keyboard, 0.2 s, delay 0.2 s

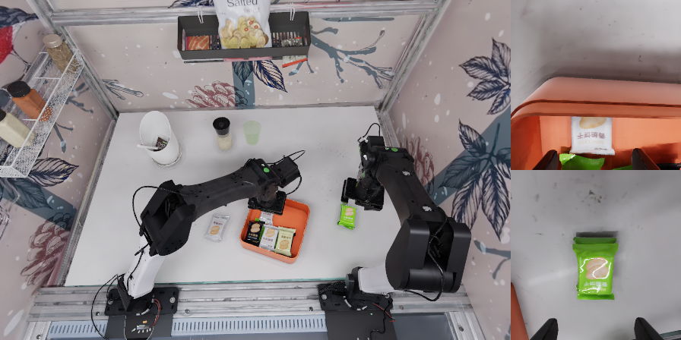R 289 761 338, 0 100 -1, 96 0 -29, 60. L 26 812 352, 7 99 10, 96 -4 -27, 58. Camera 866, -2 85 52, 100 2 0

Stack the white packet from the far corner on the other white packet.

L> f5
